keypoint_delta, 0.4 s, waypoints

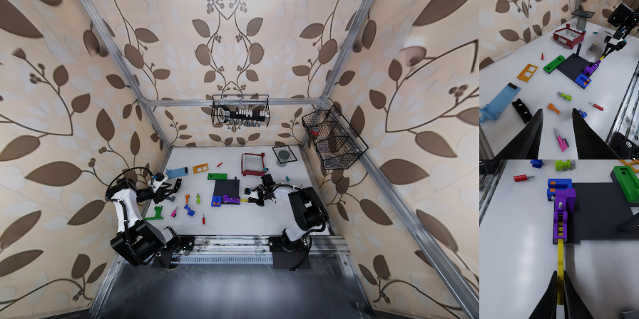R 43 858 375, -71 70 2, 4 1 100, 8. L -378 672 365, 61 57 55, 67 1 -74, 41. Camera 896, -2 77 64, 100 2 0

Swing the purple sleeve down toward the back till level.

R496500502498498508497497492 L500500500503500497497500503
